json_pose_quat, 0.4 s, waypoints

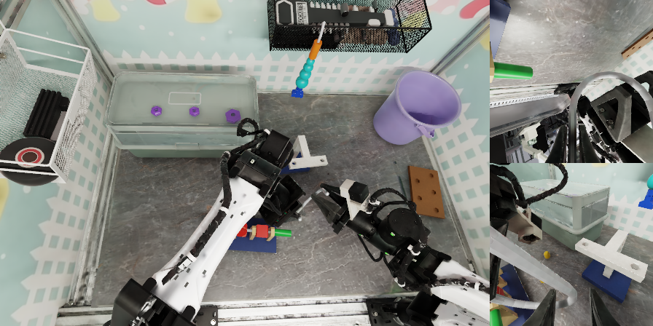R 293 -58 176, 70 67 -25, 69 -72 -2, 32. L 239 11 190, -24 -67 -70, 57 -68 46, 7. Camera 127 179 750, 40 -8 -91, -4 -100 7
{"right": {"position": [0.293, -0.058, 0.176], "rotation": [0.234, -0.734, -0.289, -0.568], "gripper": 0.032}, "left": {"position": [0.239, 0.011, 0.190], "rotation": [0.317, 0.891, 0.240, -0.218], "gripper": 0.007}}

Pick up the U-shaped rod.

{"right": {"position": [0.297, -0.056, 0.184], "rotation": [0.236, -0.728, -0.288, -0.576]}, "left": {"gripper": 0.000}}
